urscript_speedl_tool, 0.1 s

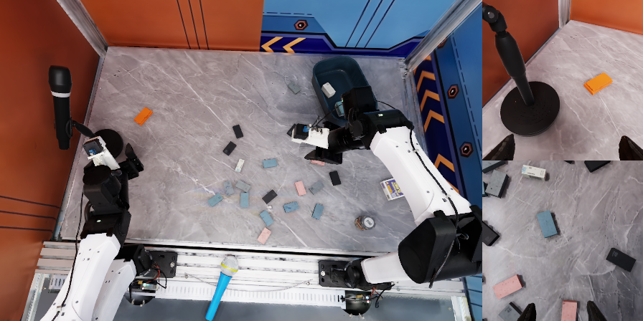R 193 691 257, -48 87 10, 15 -3 99, 44. L -360 686 245, -33 39 86, 93 0 36, 85. Camera 818, 0 95 31, 100 0 0

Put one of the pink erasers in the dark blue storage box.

speedl(in_tool([0.117, -0.178, 0.091, 0.54, -0.11, -1.04]), a=5) # right
rq_move(136) # right
speedl(in_tool([0.000, 0.000, 0.000, 0.00, 0.00, 0.00]), a=5) # left
rq_move(24) # left
